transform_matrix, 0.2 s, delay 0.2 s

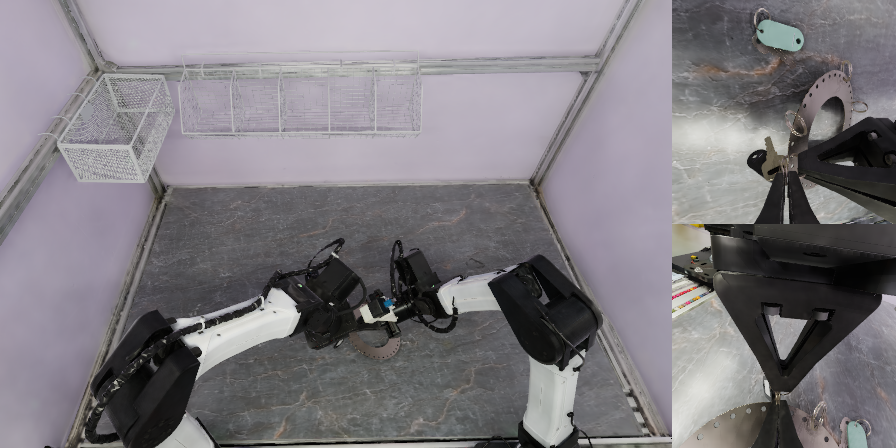R 250 16 70, -27 91 -32, 91 35 22, 2. L 238 45 87, 21 -30 -93, 25 -90 35, 2. Camera -119 62 871, 64 -1 -77, -2 -100 0
right matrix: -0.315 0.911 -0.267 0.250 0.236 0.348 0.907 0.016 0.919 0.223 -0.325 0.070; gripper: 0.002
left matrix: 0.943 0.254 0.214 0.238 0.310 -0.902 -0.299 0.045 0.117 0.348 -0.930 0.087; gripper: 0.002

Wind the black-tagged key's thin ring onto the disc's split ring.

right matrix: -0.194 0.945 -0.264 0.251 0.282 0.311 0.908 0.015 0.940 0.102 -0.326 0.070; gripper: 0.000
left matrix: 0.924 0.265 0.277 0.238 0.341 -0.897 -0.281 0.045 0.174 0.355 -0.919 0.088; gripper: 0.000
